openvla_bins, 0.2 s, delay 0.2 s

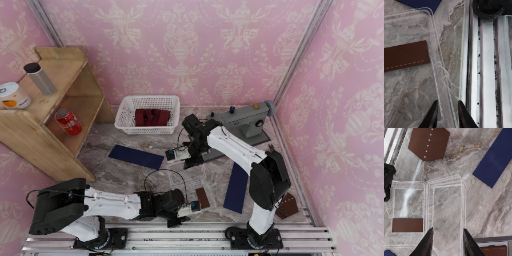R -30 150 785, -43 64 64, -32 -77 55, 39. L -21 366 770, 60 47 65, 9 77 -64, 27. Camera 867, 0 -63 -77

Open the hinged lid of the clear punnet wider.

129 130 126 128 128 128 104 128 128 128 128 128 128 69
